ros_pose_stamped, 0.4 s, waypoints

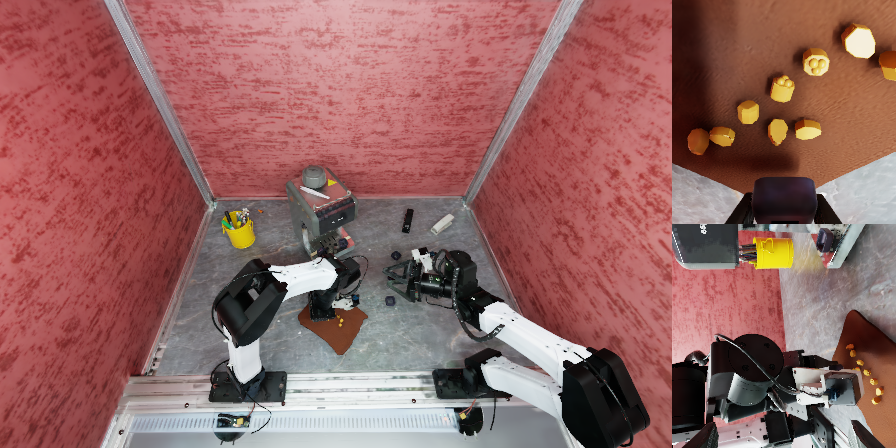R 234 -86 190, 34 89 -29, -7 -29 -95, 65. L 191 128 43, -4 25 -97, -99 -17 0, 30. Camera -139 79 870, 64 -2 -77, -2 -100 1
right_pose: {position: {x: 0.2341, y: -0.0861, z: 0.1898}, orientation: {x: -0.794, y: 0.130, z: -0.121, w: 0.582}}
right_gripper: {position: 0.0650}
left_pose: {position: {x: 0.1914, y: 0.1281, z: 0.0430}, orientation: {x: -0.757, y: 0.641, z: 0.097, w: 0.083}}
left_gripper: {position: 0.0298}

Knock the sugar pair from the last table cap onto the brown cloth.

right_pose: {position: {x: 0.2337, y: -0.0857, z: 0.1892}, orientation: {x: -0.794, y: 0.130, z: -0.121, w: 0.581}}
right_gripper: {position: 0.0657}
left_pose: {position: {x: 0.1900, y: 0.1303, z: 0.0390}, orientation: {x: -0.757, y: 0.639, z: 0.102, w: 0.086}}
left_gripper: {position: 0.0192}
